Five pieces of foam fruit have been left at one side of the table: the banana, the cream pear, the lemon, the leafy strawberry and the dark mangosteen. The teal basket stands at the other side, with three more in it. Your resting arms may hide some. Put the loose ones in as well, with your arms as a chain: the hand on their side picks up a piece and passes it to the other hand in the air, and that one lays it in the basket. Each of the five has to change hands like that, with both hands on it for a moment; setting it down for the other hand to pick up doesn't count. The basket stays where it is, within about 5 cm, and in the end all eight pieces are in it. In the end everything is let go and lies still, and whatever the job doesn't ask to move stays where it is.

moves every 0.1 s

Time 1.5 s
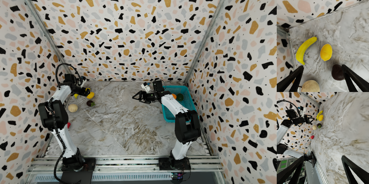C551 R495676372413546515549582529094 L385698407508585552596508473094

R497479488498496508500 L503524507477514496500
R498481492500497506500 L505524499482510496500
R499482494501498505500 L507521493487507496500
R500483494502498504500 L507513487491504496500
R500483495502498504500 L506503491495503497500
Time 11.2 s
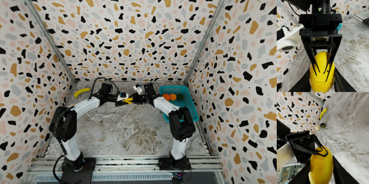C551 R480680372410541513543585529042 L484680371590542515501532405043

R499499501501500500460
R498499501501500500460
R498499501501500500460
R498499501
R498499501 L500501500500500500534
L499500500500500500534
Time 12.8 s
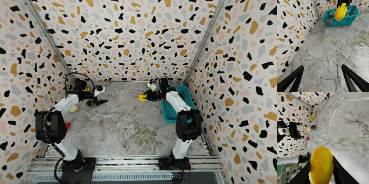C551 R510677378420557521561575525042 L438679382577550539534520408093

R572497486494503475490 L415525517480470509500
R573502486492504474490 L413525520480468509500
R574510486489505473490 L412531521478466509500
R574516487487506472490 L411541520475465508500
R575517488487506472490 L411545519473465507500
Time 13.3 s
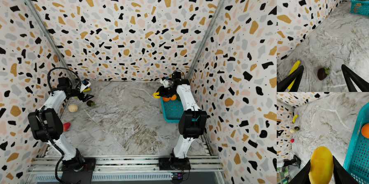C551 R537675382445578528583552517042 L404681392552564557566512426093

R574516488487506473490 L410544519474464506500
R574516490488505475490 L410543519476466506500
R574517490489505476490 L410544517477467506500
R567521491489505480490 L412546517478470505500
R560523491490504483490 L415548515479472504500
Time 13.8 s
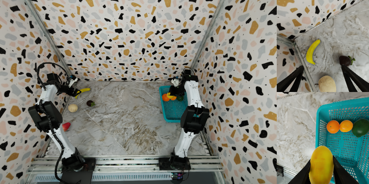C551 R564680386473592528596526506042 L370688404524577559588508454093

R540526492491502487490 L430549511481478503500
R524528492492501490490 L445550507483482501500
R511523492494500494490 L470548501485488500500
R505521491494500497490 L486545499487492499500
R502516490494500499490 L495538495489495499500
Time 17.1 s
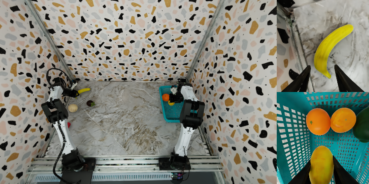C551 R570709388484597518599516505041 L355720415511588546597500476059

R494536518 L496514517503497503500
R496525515 L495503513504498503500
R498517511 L496497510504499503500
R498515507 L496495508503499502500
R497515504 L497496507503499502500
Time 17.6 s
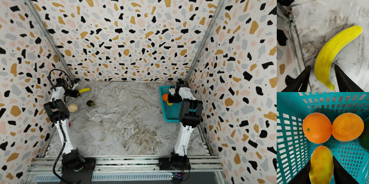C551 R570714392484596522599515506041 L354722418510587548597502477059

R497515502 L498499505
R497515501498501500520 L499501503501500501492
R497514500497500500520 L500502502500500501492
R500503498498500500518 L500503501500500501460
R502491498 L500503501500500501460
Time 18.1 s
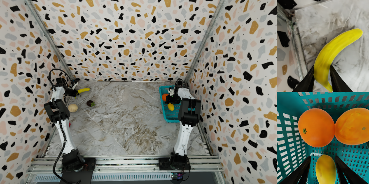C551 R569718392483597520599516505060 L354722419509587549597503478035

R506471495 L500502501500500501465
R509455491 L500503499499500500469
R505435489504498502500 L500493496499500500469
R498419486508496505500 L499482493499500499469
R479418485516490514500 L515464483499501496490
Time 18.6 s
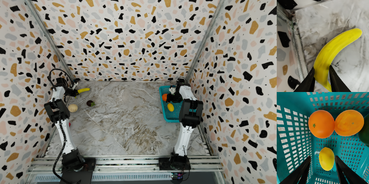C551 R568707389481596520598519506060 L354722419508587549597503478032

R460424485522484521500 L530446474498502493490
R444440486526478528500 L552436465497504488490
R437454489528475532500 L570428466499506483490
R436459495532474535500 L584433467500507478490
R435457499535473536500 L589443466498508474490
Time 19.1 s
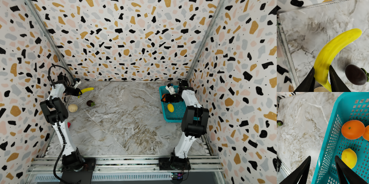C551 R550694382445577533583546532060 L374707408523588543596488473032

R435452502538473536507 L590453464496508470490
R437446503540473535507 L589458462494508468490
R445446502538476532505 L590459460493508466490
R452446500535479528500 L592456460494509465490
R461448499531483524500 L594454461495509463490
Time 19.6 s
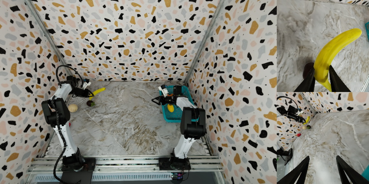C551 R528688382414539533551557565067 L407699396554578531583455468032

R467449498528485521500 L594453462495509462490
R473452497524487518500 L593453464495508463490
R477454497522489516500 L591453467495508463490
R479458496519490513500 L590453468496508464490
R481463495517491512500 L588452470497507465490
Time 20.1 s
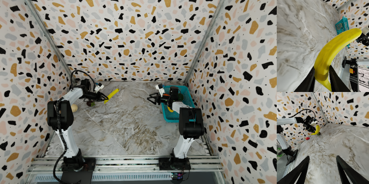C551 R518679381405515528532551580067 L442693382582555516557424469031

R481466496516491510500 L581453473498506468490
R482472496514492510500 L575452478500505470490
R481475495513492509500 L566453484501504474490
R481474494512493509500 L560455486502504477490
R483473494511494508500 L552457489504504481490
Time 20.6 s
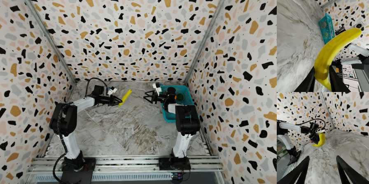C551 R511673380402502520519545587067 L469689374593535510536410474031

R486474494511496507500 L547459490505503483490
R493479496509498504500 L536461493505503487490
R497484498507500503500 L527466496506502491490
R501488500505501502500 L514473499505501494490
R501490501504501501500 L505479501505500496490
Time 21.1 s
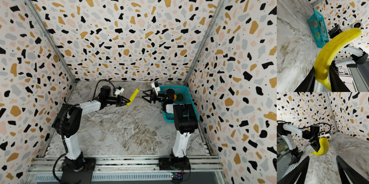C551 R507668378401495515512540591067 L485683370597523506524407474031

R501493502503501501500 L500482502505499497490
R501494502503501500500 L499483502505499498490
R501494502503501500500 L499484501505500498490
R501495502 L499485500505500498490
R501495502 L499485500505500498490
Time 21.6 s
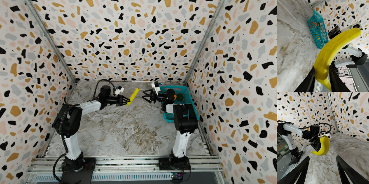C551 R507668378401495515512540591067 L485683371597523507524407473031

R501495502 L499486499505500498490
R501495502 L499488499504501498490
R501495502 L499492499
R501496502 L499498499
R501497501
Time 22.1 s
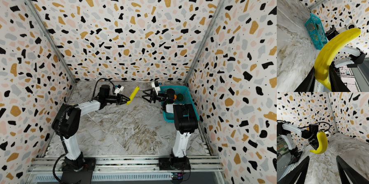C551 R507667378401495515512538592067 L485679371597521508522408469031

R501498501
R500498500
R500497500
R500497500
R500497499
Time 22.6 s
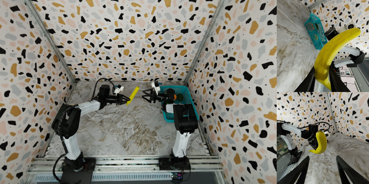C551 R507668379401495516513539591067 L485679371598520508522407469031

R500497499
R500497499
hold
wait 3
R495501501
R489501502500500501500
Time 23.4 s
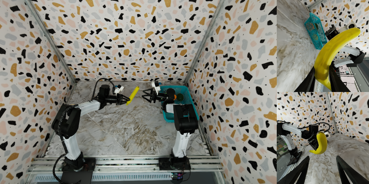C551 R507667379401495516513538592067 L485679371598520507522407469031

R475501504501501502500
R462502506501501503500
R457504508
R458507511
R471513513497502501500
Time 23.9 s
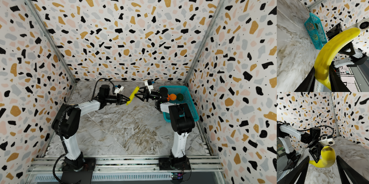C551 R494662379401491514511533594067 L485679371598520507522407469031

R482517512495503500500
R492519510495502499500
R496518508495502499500
R496517506496501499500
R496517505496500499500
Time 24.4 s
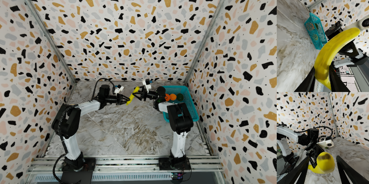C551 R491662381402490517513534593067 L485679371598520507522407469031

R495517504496500499486
R495516503496499499486
R495515502497499499460
R497509501498499499460
R498502500500500500461
